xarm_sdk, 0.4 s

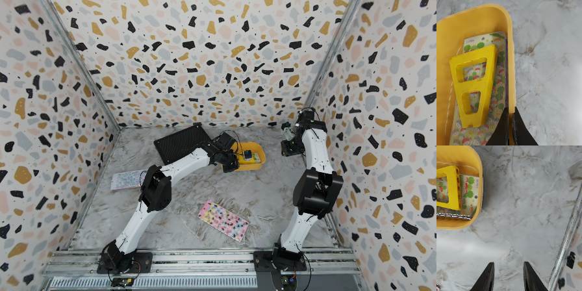R 410 -383 184, 28 7 -96, 22 -97 0, 31. L 395 -159 100, 20 -58 -79, -98 -10 -18, 6. Camera -123 -52 880, 64 -1 -77, -1 -100 1
right.set_servo_cartesian([410.2, -383.0, 184.2, -179.8, -17.0, 12.9])
right.set_gripper_position(284)
left.set_servo_cartesian([395.4, -159.4, 100.3, -167.3, -36.4, -91.8])
left.set_gripper_position(55)

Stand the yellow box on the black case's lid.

right.set_servo_cartesian([410.2, -382.7, 184.2, -179.7, -17.0, 12.9])
right.set_gripper_position(283)
left.set_servo_cartesian([418.9, -91.8, 181.5, -161.0, -40.2, -90.3])
left.set_gripper_position(0)
